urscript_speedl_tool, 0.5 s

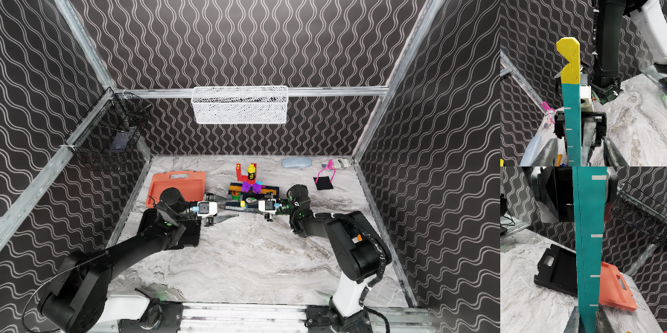R -25 665 391, -100 -1 1, 2 -47 89, 13. L -65 589 341, 100 -3 3, 4 46 -89, 41. Camera 870, -2 75 66, 100 3 0

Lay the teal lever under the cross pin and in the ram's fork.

speedl(in_tool([-0.001, 0.000, 0.000, 0.00, 0.00, 0.01]), a=5) # right
rq_move(254) # right
speedl(in_tool([0.001, 0.003, 0.025, -0.01, 0.01, -0.01]), a=5) # left
rq_move(142) # left
